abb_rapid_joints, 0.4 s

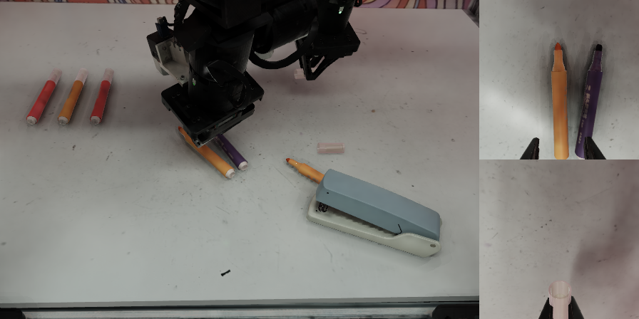R joints 26 115 90 -54 2 -76, 382 -121 69, 17 5 -98, 96 21 18, 14. L joints -55 109 77 -52 -18 -93, 252 31 57, 29 11 -95, 61 -79 10, 33. Camera -142 9 411, 70 -4 -71, -2 -100 3
T_ROB_R: MoveAbsJ [26.4,115.3,89.5,-53.9,2.2,-76.3], vmax, fine, tool0;
T_ROB_R: g_MoveTo 13.9;
T_ROB_L: MoveAbsJ [-54.9,109.4,77.0,-52.5,-17.8,-92.7], vmax, fine, tool0;
T_ROB_L: g_MoveTo 32.8;

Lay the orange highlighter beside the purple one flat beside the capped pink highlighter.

T_ROB_R: MoveAbsJ [26.4,114.1,90.7,-53.3,4.1,-76.9], vmax, fine, tool0;
T_ROB_R: g_MoveTo 0.0;
T_ROB_L: MoveAbsJ [-55.6,113.0,79.7,-52.8,-20.4,-95.7], vmax, fine, tool0;
T_ROB_L: g_MoveTo 33.4;
